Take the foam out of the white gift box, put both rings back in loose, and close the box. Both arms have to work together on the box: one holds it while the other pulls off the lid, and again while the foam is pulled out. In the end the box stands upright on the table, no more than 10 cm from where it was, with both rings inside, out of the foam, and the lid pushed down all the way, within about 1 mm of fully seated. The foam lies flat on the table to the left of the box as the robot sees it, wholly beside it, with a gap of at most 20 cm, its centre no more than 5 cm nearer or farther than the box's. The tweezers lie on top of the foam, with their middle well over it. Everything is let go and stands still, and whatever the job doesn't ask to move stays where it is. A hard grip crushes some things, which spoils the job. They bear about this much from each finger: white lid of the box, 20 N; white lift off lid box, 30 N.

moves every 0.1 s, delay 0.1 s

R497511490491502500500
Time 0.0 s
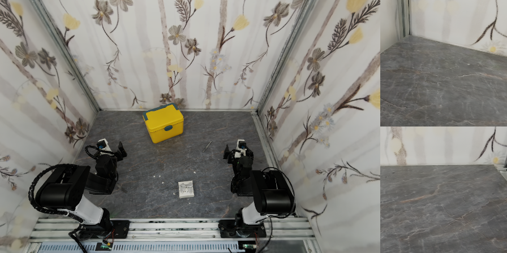C550 R568696380508518598600499493095 L398694375471516594595491530095

R494523481481505500500
R480521467473505501500
R470521456467505501500
R462522449461504501500
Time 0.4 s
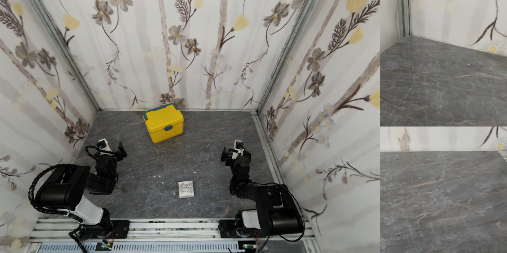C550 R560696373506531595600499494095 L398694375471516594595491530095

R462526446457505500500
R462533440452505498500
R464534434451504496500
R468528431452504494500
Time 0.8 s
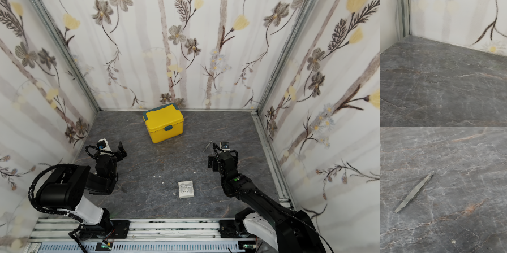C550 R539698360498563578600502501095 L398694375471516594595491530095

R469524431453503493500
R469518433455503493500
R466512434457502494500
R465508440460501495500
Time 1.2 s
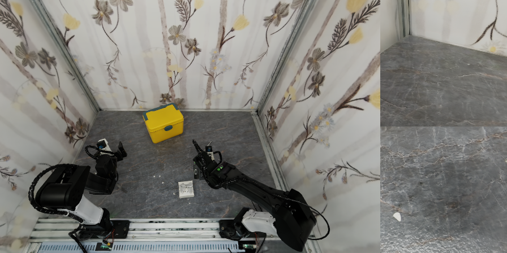C550 R523703342498589545600499506095 L398694375471516594595491530095

R464504445464500496500
R468503453469500497500
R472501458473500497500
R478500466478500497500
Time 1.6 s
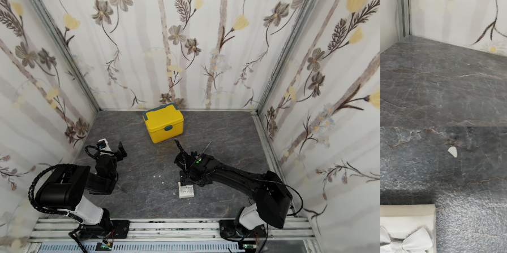C550 R508705330497599517600501509095 L398694375471516594595491530095

R483500472481500497500
R489500479486500496500
R493499485490499496500
R498499489494499496500
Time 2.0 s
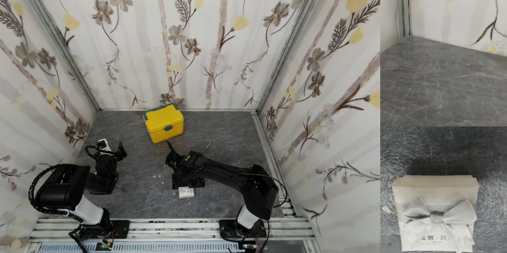C550 R502705325497600503599503510095 L398694375471516594595491530095

R502498491496500496500
R505498493497500496500
R505498494497500496500
R505498495497500496500
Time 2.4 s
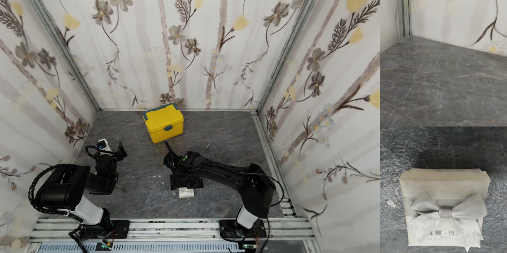C550 R501705324497600502599503510095 L398694375471516594595491530095

R505498495497500496500
R504499495498500497500
R504500496
R503500497
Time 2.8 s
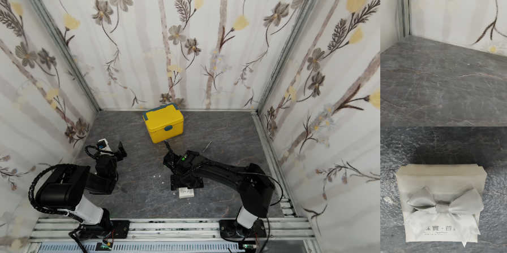C550 R502705323499600500599501510095 L398694375471516594595491530095

hold
hold
hold
hold
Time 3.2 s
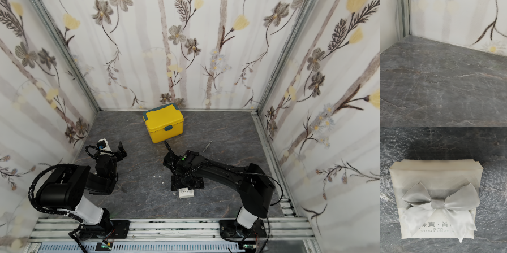C550 R502705322500600500600500510095 L398694375471516594595491530095

R496507506501499502500
R492513511502499503500
R492521514502499503500
R494527513
R498529510
R499527507
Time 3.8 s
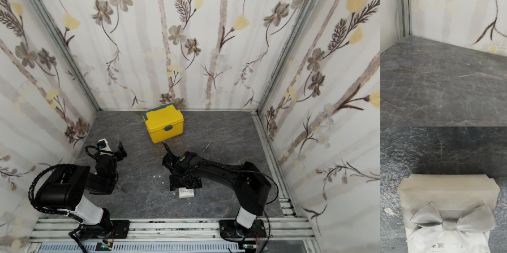C550 R500711325499600500599501510095 L398694375471516594595491530095

R500526505500499501500
R500525504
R501522503500499500500
R502518503500499499500
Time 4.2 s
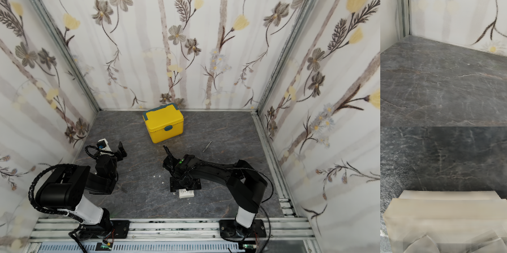C550 R500717325499600500599501510095 L398694375471516594595491530095

R503512502500499499495
R504509501500499499495
R505507501500499499494
R505506501500499499494
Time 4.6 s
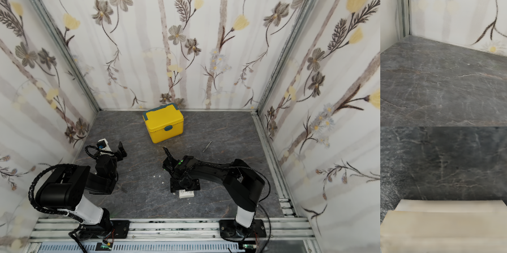C550 R499719325499600500599501510089 L398694375471516594595491530095

R505506501500499499494
R505506500500499499494
R505506501500499499494
R504505501500500499494
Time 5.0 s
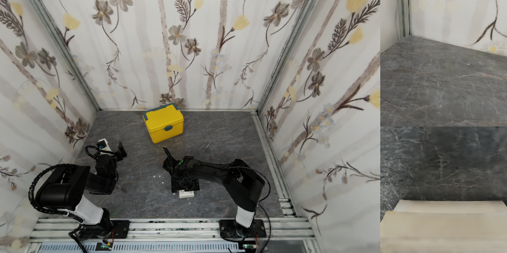C550 R500720325500600500599500511080 L398694375471516594595491530095

R502503502500500500494
R501502502500500500494
R501501501500500500494
R500500500500500500495
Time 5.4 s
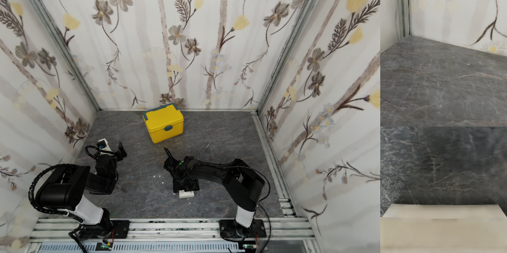C550 R501720325500600500599500511073 L398694375471516594595491530095

hold
hold
R503492498499500499500
R506483496498500497507
R505477495497503498500 L508503494498502501500
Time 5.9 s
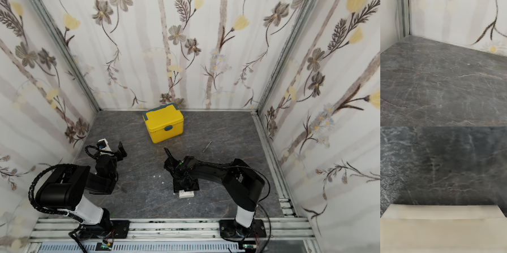C550 R501720325501600499599499511072 L398694375471516594595491530095

R502471496497505500500 L516507488496504501500
R501472499494514504500 L532511475494508502500
R502473500491522506500 L545511468493511503500
R507476502487532507500 L553513461492513505500
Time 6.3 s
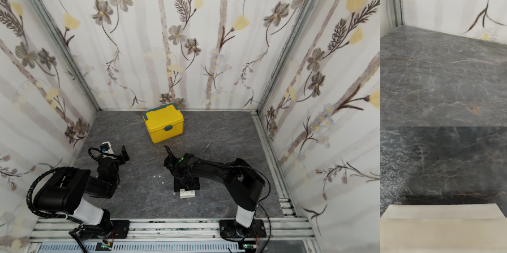C550 R503716325502600493600499502072 L407697369480522595597494522095

R509479502485538508500 L553517459490513506500
R509480502485539508500 L552516459490512506500
R509482502486537508500 L550513460490511506500
R509484500487532507500 L550510461493511504500
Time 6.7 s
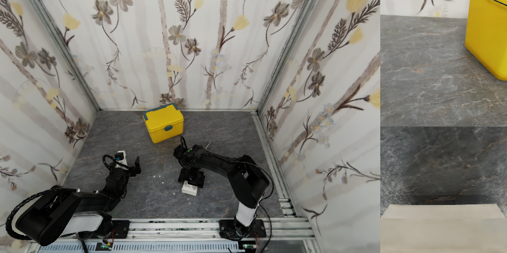C550 R507714328493598483595502470072 L426699358498527596600499503095

R509487498487528505500 L550511462495511502500
R508488496489523504500 L551515462494512503500
R507488495491519504500 L552515462494512504500
R506489494493514503500 L555510464495513503500
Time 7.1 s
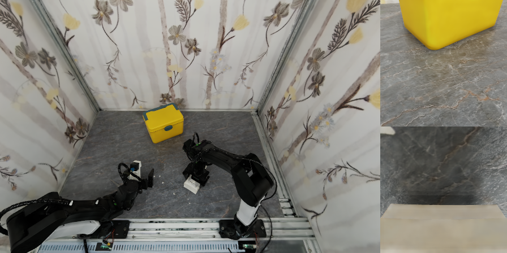C550 R510713330483596476582500443072 L449703343521534592597502477095

R504489495495510503500 L559504466496513502500
R501489495497506502500 L560503466495514501500
R500489494498504502500 L561504465495514501500
R500489493498503502500 L558505466495514502500
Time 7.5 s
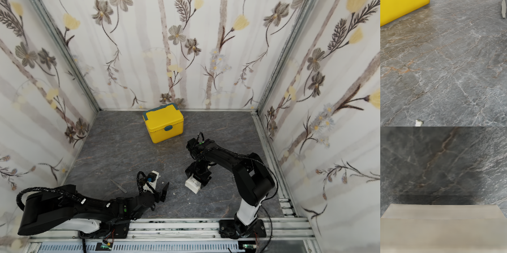C550 R511713330481595474579499438072 L471705330539540583590502457095

R500489493498503502500 L555506467496514502500
R500489494498502502500 L547504472496512502500
R500489494499502502500 L543503474496511501500
R500490495 L536502478497509501500
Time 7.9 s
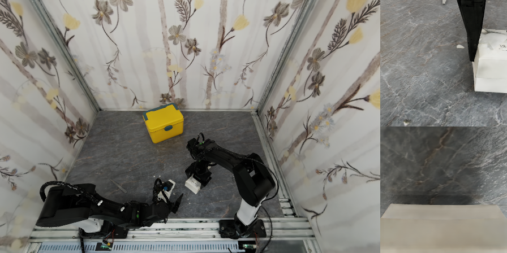C550 R511712329479594474578500437072 L487707321550544575583503444095

R500494497 L531502481497508501500
R500498497 L523502486498506501500
L518501490498504500500
L512500493
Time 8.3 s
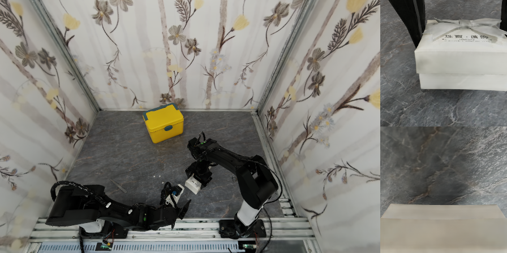C550 R511710328478594474577500436072 L495708317554546570578502438095

L508499495
L506498497
L505498497
L505498498
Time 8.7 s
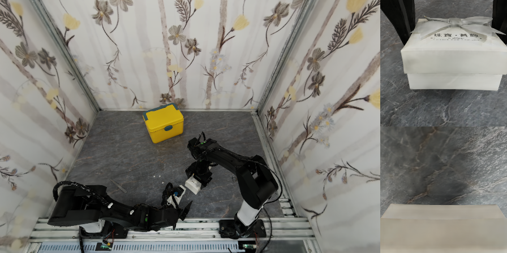C550 R511710328478594474577500436072 L496709316555547570578502438095

L505498498
L504499498
L502500498
hold
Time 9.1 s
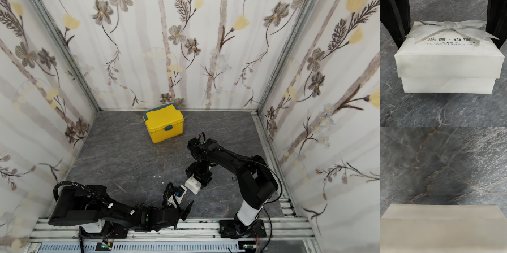C550 R511710328478594474577500436072 L497708316555547569578501437095

hold
hold
hold
L507500505501501500500
L514500509501503499500
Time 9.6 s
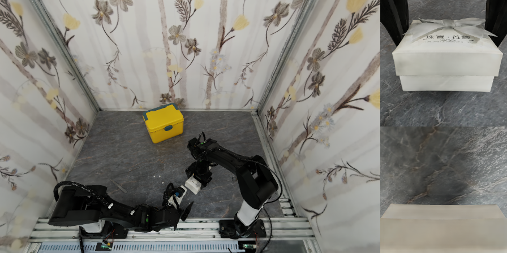C550 R511710328478594474577500436072 L497708315555547569578501437095

L519502515
L520502521
L519501521
L517500518501501498500
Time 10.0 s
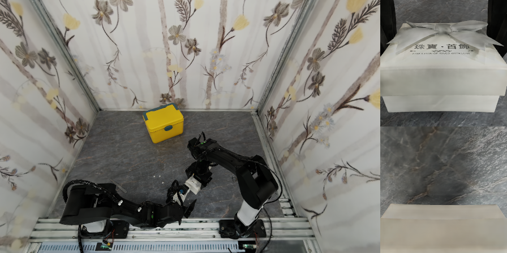C550 R511710328478594474577500436072 L502711321555548568577502436095

L513498514
L510498511501500499500
L505498508
L503498505
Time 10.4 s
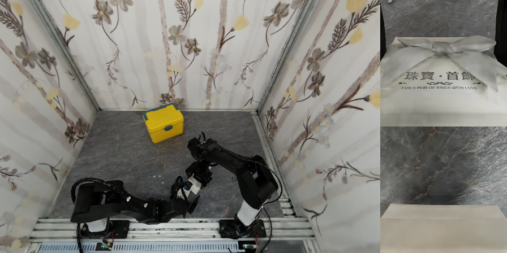C550 R511710328478594474577500436072 L505712324555548568577501436095

L501498503
L500498503
L500498503
L500498503
L500498503501500499495
L501498502501500499495
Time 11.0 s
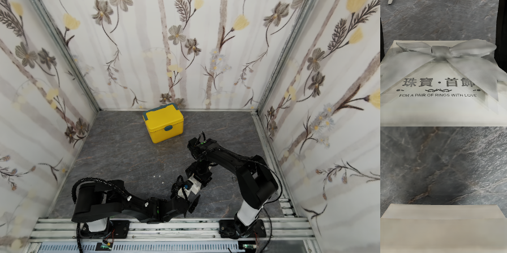C550 R511710328478594474577500436072 L505712324555548568577502436094

L501499501500500499493
L500500500500500500493
L499500500500500500493
L499500500500500500493
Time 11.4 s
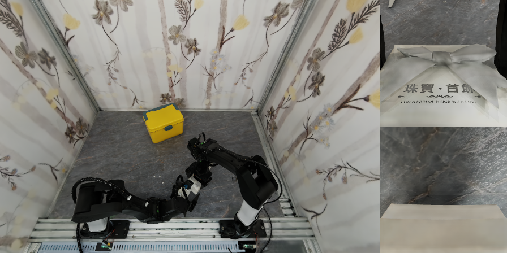C550 R511710328478594474577500436072 L505711325556547569577502436083

L499501500500500500493
L499501500500500500493
L499501500500500500493
L499501500500500500494
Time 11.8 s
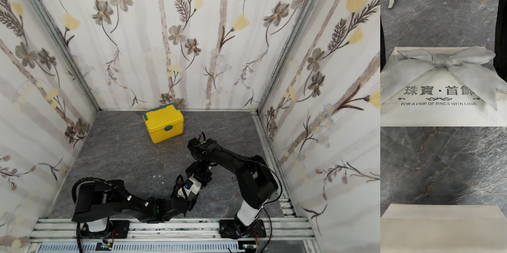C550 R511710328478594474577500436072 L506711325556546569577501436073

L499502500
L498502500
L498502500
L498502499
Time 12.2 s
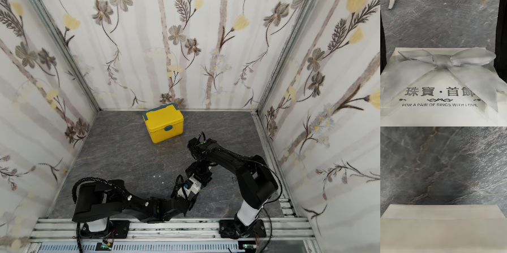C550 R511710328478594474577500436072 L506711325556546569577501436070

L499501499500500501495
L499501500500500501495
L500500500500500501495
L500500500500500501495
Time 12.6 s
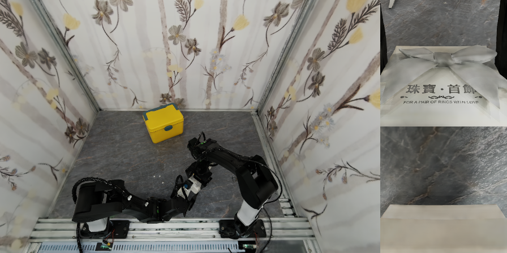C550 R511710328478594474577500436072 L505711325556546569577501436068

L499501500
L500500500500500500506
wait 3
R503495499499500499500
R506489499498500498500
R508484500498499498500
R509478501498499498500
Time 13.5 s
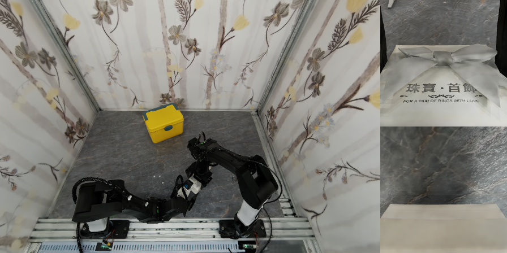C550 R511709328479594473577499436072 L506711325556547568577501436068

R512474507500499497500
R514472512503498496500
R521479525510498492500
R526488535516498489500
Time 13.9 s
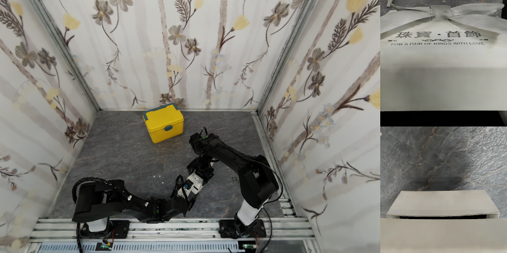C550 R514703332481595475577499436072 L506712325556547568577501436068

R531497543521498486500
R532502550525498484500
R526512550524498488500
R522522546521498491500
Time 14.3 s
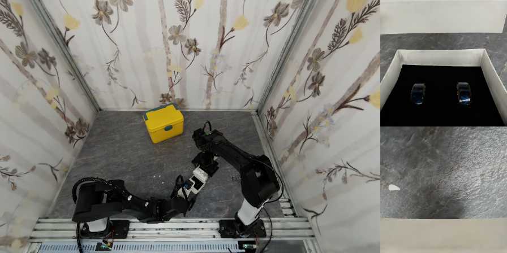C550 R523705344493599492577500436072 L506712325556547568577501436068

R517533532513499494500
R512539522508499497500
R507536516505499498500
R506530513504499499500
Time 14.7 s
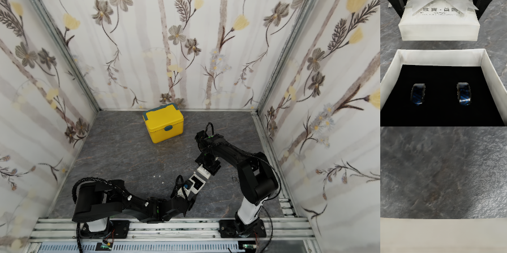C550 R528717348498600498576500435072 L505711325556547568577502436068

R504521513504499499500
R503516511504499499500
R503513508503499499500
R504511504
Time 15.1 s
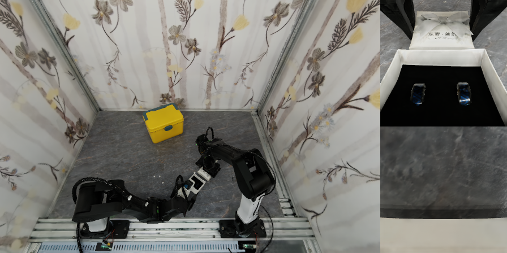C550 R528723349498600498576500435072 L505711325556547569577502436068

R504507504
R504504505
R503502505502499498516
R503502505502499498516
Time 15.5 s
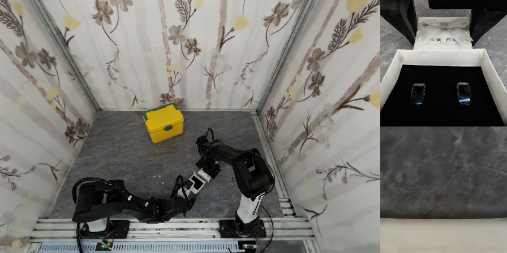C550 R528725349498600498576500436075 L505711325556547569577502436068

R503502505502499498510
R503502505
R503502505
R503502504
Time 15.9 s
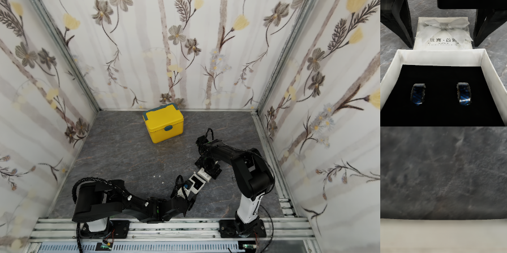C550 R529725349499600498577500436087 L505711325556547569577502436068

R505492497499500497500
R507483490496501496500
R506464488496501496495
R503445487496501497495
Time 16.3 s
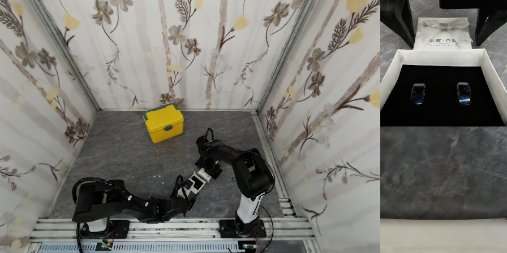C550 R530724348501600496577497437087 L505711325556547569577502436068

R494435490498500503494
R489433490499500506494
R482445481494499513494
R476455474490497519494
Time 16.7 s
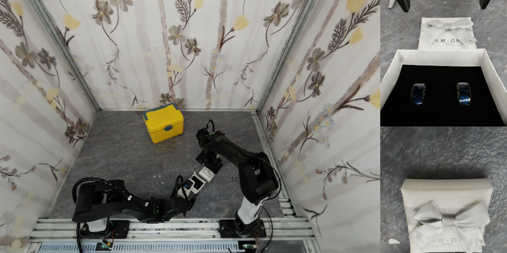C550 R528709349499600497577499437078 L505711325556547569577502436068

R471465468486496526494
R467469467485496531494
R468473469486496531494
R472477471487496530494
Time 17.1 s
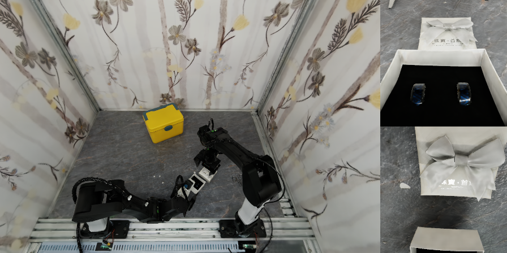C550 R521702342479597485578507438070 L505711325556547569577502436068

R477483471488497526494
R481486472488498522494
R484490477489499516494
R486493481490499512494
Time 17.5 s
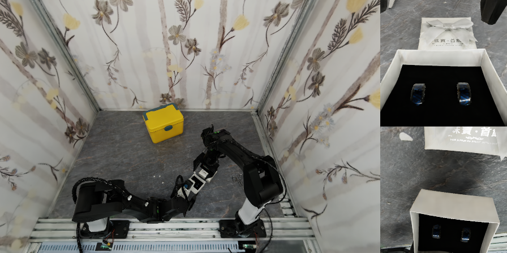C550 R515701334460587471577515438060 L505711325556547569577502436068

R490497486491499507494
R493501488492500503494
R495500490493500502494
R495496491495500503494
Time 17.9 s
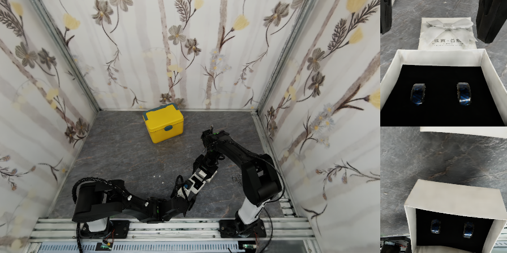C550 R514702333458584467577514438053 L505711325556547569577502436068

R496494493496500503494
R496493493496500503500
R496493493496500503500
R496493493496500503500
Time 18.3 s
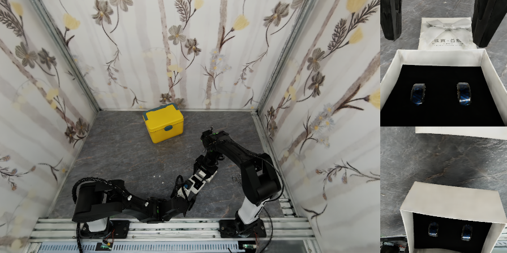C550 R513703332457584466577514438046 L505711325556547569577502436068

R496493493497500503500
R497495495
R498496497
R499497499
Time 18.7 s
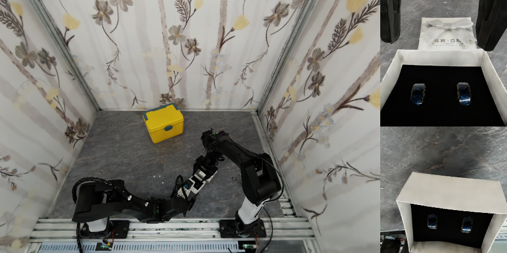C550 R513702331455582464576513437046 L505711325556547569577502436068

R499498500
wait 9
R499505500499500498500
R497511498497499497500
R497516497495499496500
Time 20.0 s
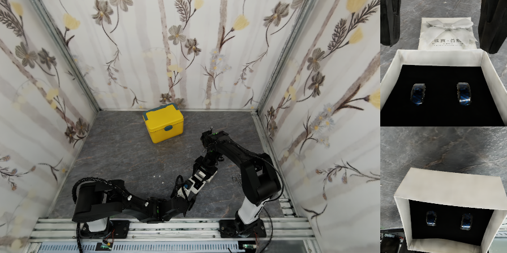C550 R512701330456581463577513438046 L505711325556547569577502436068

R497521497492500495500
R498524498491501494500
R498523498491501494500
R498520498492501495500
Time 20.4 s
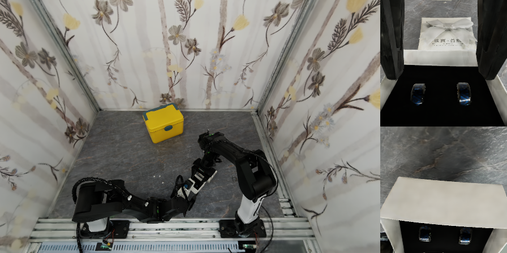C550 R511706328459580456579506438046 L505711325556547569577502436068

R498517498493501495500
R499513499495502496500
R500510499497502497500
R500508500497502498500
